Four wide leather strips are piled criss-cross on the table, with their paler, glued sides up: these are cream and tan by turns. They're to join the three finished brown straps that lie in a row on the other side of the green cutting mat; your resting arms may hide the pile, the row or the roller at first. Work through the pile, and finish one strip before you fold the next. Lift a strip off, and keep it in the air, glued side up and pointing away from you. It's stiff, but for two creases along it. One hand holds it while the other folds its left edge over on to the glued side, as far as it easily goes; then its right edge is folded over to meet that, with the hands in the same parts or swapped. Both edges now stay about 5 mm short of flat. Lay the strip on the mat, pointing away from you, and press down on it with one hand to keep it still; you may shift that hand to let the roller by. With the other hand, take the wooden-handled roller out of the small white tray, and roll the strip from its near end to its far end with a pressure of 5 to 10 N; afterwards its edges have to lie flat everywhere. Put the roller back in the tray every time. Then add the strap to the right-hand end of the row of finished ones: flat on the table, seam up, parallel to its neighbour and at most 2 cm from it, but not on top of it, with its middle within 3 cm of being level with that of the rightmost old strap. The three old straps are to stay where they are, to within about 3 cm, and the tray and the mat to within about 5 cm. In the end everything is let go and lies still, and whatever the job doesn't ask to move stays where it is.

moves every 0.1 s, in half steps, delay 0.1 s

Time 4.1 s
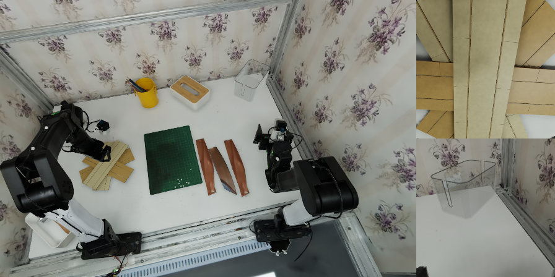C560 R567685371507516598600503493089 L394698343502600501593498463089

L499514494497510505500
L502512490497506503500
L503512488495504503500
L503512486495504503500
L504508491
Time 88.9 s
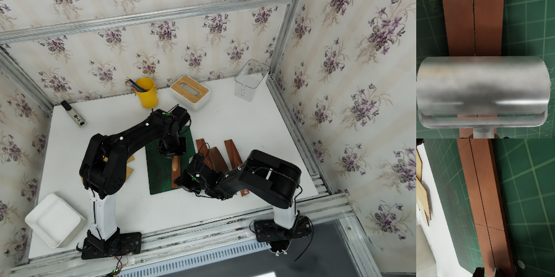C560 R471715322423561519559580486007 L469709348502600497600499510022

R519540496492502488500
R519540496492502488500
R519538496492502488500
R519538496492502488500
R519538496492502488500
R519538496492502488500
R519536496492502488500
R519536496492502488500
R519536496492502488500
R519536496492502488500
R519536496492502488500
R519534496492502488500
R519534496492502488500
R519534496492502488500
R519534496492502488500 L498502500
R519532496492502488500
R519532496492502488500 L497502514498500502490
R519532496492502488500 L493502531496500501490
R519530496492502488500 L492502545494500501490
R519532496492502488500 L489506559494502501490
R519530496492502488500 L491508547
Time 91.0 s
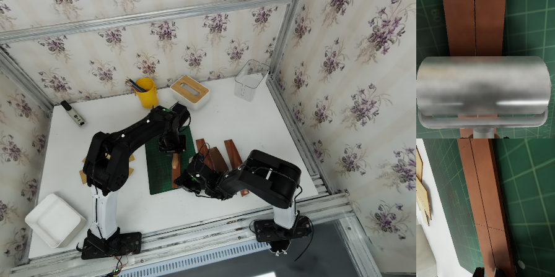C560 R471715322423560519559580486007 L469708352502600494599499511022

R519530496492502488500 L493508539
R519530496492502488500 L493510531495504503490
R515526497494502488500 L495510534
R515524497494502488500 L495512532
R515524497496502489500 L494514527
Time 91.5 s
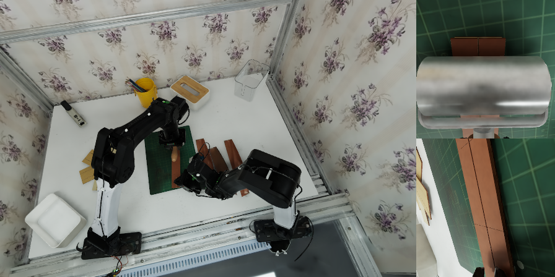C560 R471715323422560518559580486007 L468708358501600492600500510022

R515522497496502489500 L494514525498502502490
R515520497496502489500 L493514529
R515518497496502489500 L493516533498500502490
R515516497496502489500 L493516531
R515514497496502489500 L493516523
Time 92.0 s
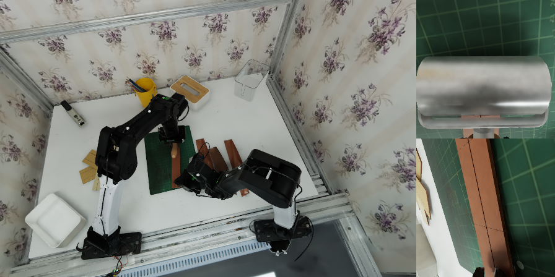C560 R471715323423561518559580486007 L467708362501600491600500510022

R515514497496502489500 L495518515
R515512497496502489500 L495518511
R515510497496502491500 L495518511
R515510497498502491500 L495518511
R515508497498502491500 L495518511
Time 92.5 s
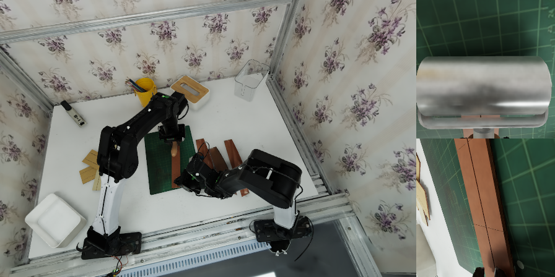C560 R471715323423561518560579486007 L467708362501600491600500510022

R515508497498502491500 L496518509
R515508497498502491500 L496518509
R515508497498502491500 L496518509
R515506497498502491500 L500500500500500500490
R515506497498502491500
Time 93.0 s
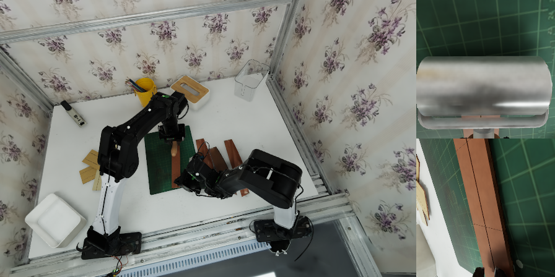C560 R471715322424562518560579485007 L467708363501600490600500510022

R513506497497502493500
R513506497497502493500
R513506499499502494500
R513506497499502494500
R513506497497502493500
R513506499499502494500
R511506496499502494500
R513506499499502494500
R513506499499502494500
R513506499499502494500
R513506497499502494500 L500484502508498502490
R513506497497502493500 L499468504518498502490
R513506499499502494500 L498438508532496505490
R513506499499502494500 L497406514545494508490
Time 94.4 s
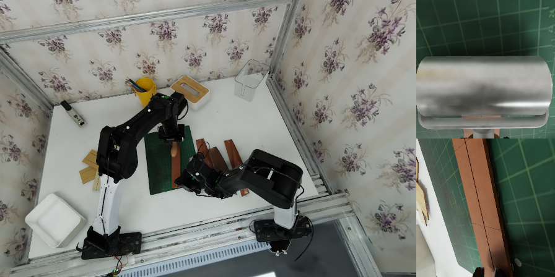C560 R471715322424562518560578485007 L466708361501600492600500510022

R513506497499502494500 L496376528562492508490
R513506497499502494500 L503346544575492504490
R513506499497502493500 L470344553578488499490
R513506499499502494500 L432360556572484498490
R511494498499500485500 L385386548564480500490
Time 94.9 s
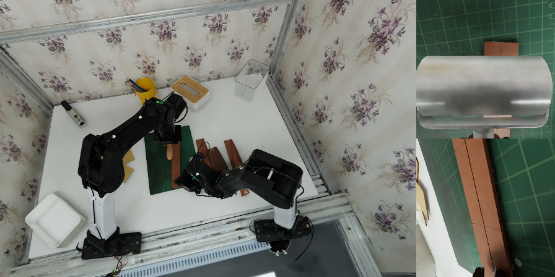C560 R471715322424562518560578485007 L461695357494599514599505513022

R509480498499498475500 L352402549559476503490
R506460499502494464500 L340408546556478504490
R504442499503490458500 L345402543558482505490
R495422503507486459500 L351402532558484507490
R485404505511482461500 L352406520556484508490
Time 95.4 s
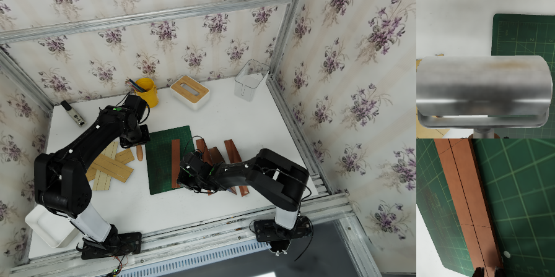C560 R474713323442580513579560484007 L427690354486596524595505532022

R483406513512480464500 L354414504551482509490
R488420518513480462500 L354420492547480511490
R495450532509482459514 L356424482543480510490
R499478539508482455514 L360428477541480511490
R501494549508482455522 L370430469539478511490
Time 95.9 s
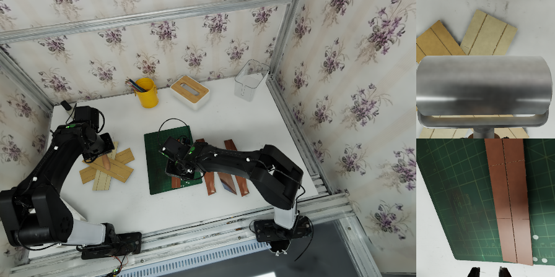C560 R471701328464593510593536494020 L396687340479594527586505551022

R501494562510482457515 L378434460538478515490
R500490574511482459522 L391438449535476516490
R497488575511482459515 L396440442535472518490
R498486565512482466516 L404442435532470520490
R500486553511484470509 L407444430530468521490
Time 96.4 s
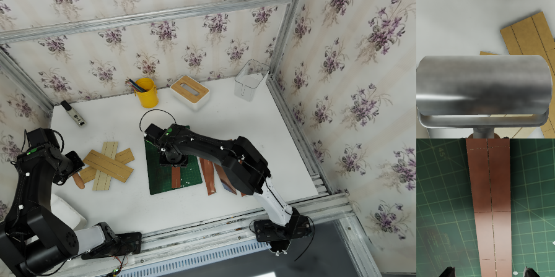C560 R469705341491599509600508504052 L376688319473594523570503571022

R505480532508488481505 L413446429528472523490
R501476521508492492500 L420450429525476524490
R497472514508496500500 L432454438523486526490
R484472515511498507500 L443456444521494525490
R478472518512498511500 L452456457521504525490
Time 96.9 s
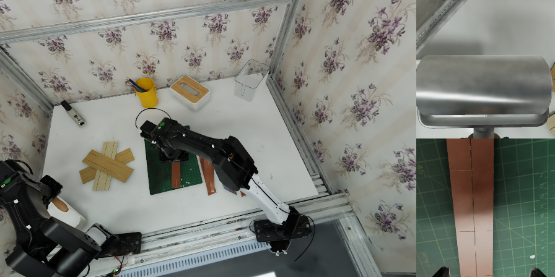C560 R473706342504600507599495509057 L366689296468593517551502586022

R475476519511498513500 L457456462521510527490
R474476517511498513500 L461456471518512529490
R476476515510500512500 L462456479516514528490
R481478510508500510500 L463450502516516530490
R488484506505500507500 L461448518516514530490
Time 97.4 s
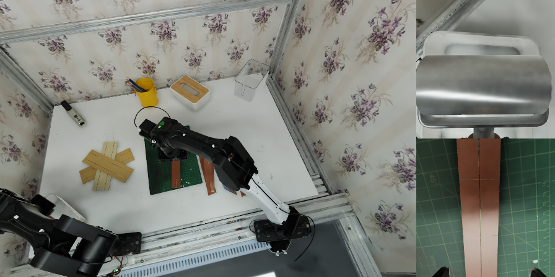C560 R471704345501599511600498510057 L365691284469593519549499587022

R494486501 L461446526515512532490
R497488497 L461446528516510530490
R498488498 L459446526514508530490
R500488498 L459444526514506530490
R500492498 L458448523512504529490
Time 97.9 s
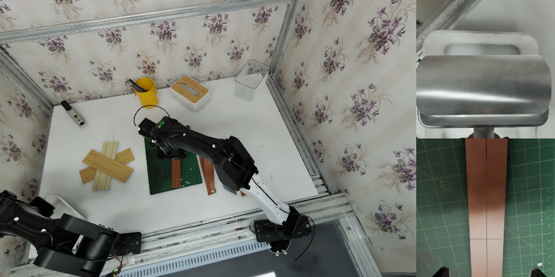C560 R470703345499599512600500510057 L365690285468592522553498585022

R500496498 L461454520511504525490
R503502497 L464464516508502520490
R503506497 L473474512505502515490
R503506497 L482484506502500509490
R502506498 L493494503
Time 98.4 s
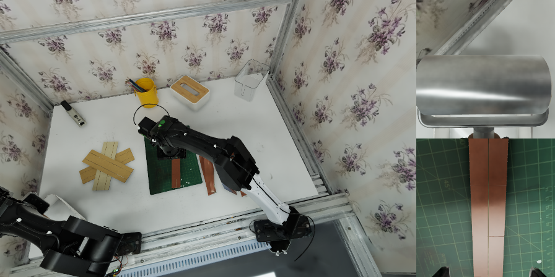C560 R470702345498599513600500510057 L360685287459587526554500584022

R502506498
R503506497
R503506497
R502504498
hold
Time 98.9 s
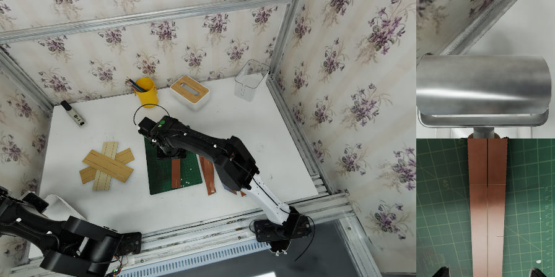C560 R470703345499599513600500510057 L360684287458587527555500584022

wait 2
L500516498
L500530498
L501552496497500495490
L505574495496500491490
L508586494494500488490
L507586495494498490490
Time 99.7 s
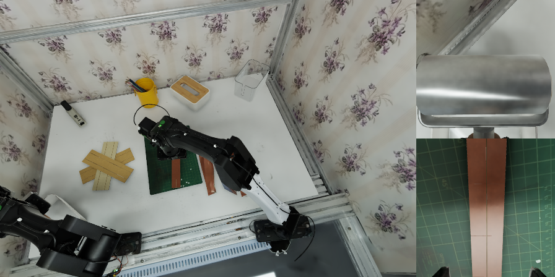C560 R470703345499599512600500510057 L360691287460588526555500584022

L503580495494498492490
L501578496493500494490
L501570494
L503566495
L505546495
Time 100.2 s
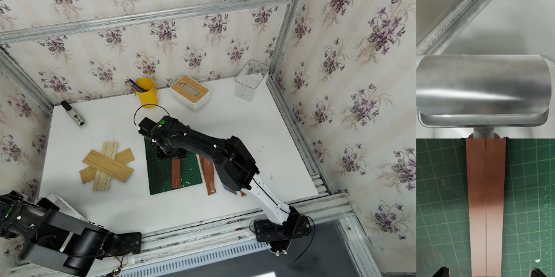C560 R470703345499599512600500510057 L360704287464590524555500584022

L505542495
L506540493
L508544492
L510540492
L510536492
